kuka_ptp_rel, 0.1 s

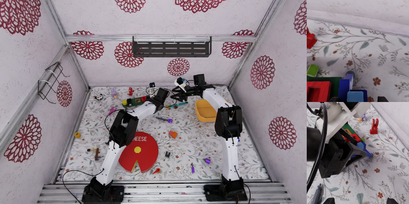R joints 8 136 117 -31 -57 -44, 539 -77 161, 22 88 -41, 97 -24 1, 54. L joints -33 138 110 -17 -40 -31, 566 64 96, 81 23 -53, 26 -97 -2, 38. Camera -129 61 885, 64 -1 -77, -1 -100 0

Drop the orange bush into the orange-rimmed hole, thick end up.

R: GRIP(54.0)
L: PTP_REL {A1 -0.35, A2 -1.43, A3 -1.06, A4 -0.96, A5 0.12, A6 -0.01}
L: GRIP(39.1)
